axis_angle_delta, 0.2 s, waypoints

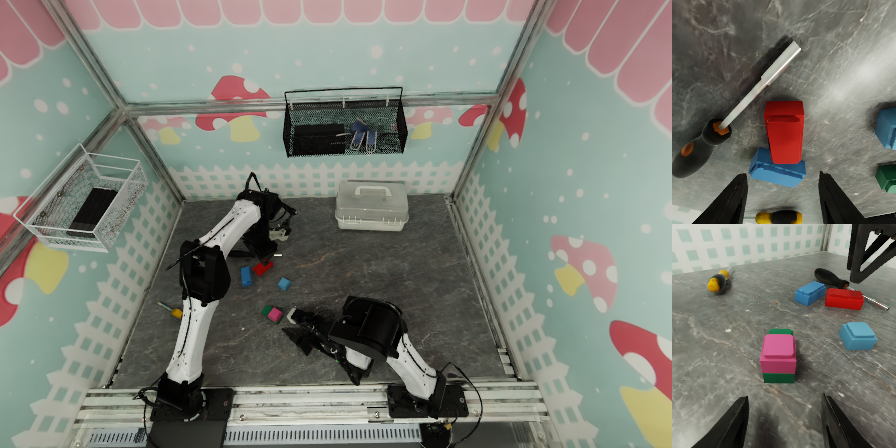R 204 63 33, 51 82 -27, 85 -53 0, 53. L 416 179 69, -14 17 -98, -72 -69 -2, 50. Camera -100 -79 898, 62 0 -79, -1 -100 -1

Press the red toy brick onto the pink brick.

right position: 0.0 0.1 0.1; rotation: 0.90 0.33 0.30 0.4; gripper: 5.3
left position: 0.0 0.4 -0.5; rotation: 0.43 0.47 0.77 1.3; gripper: 5.1
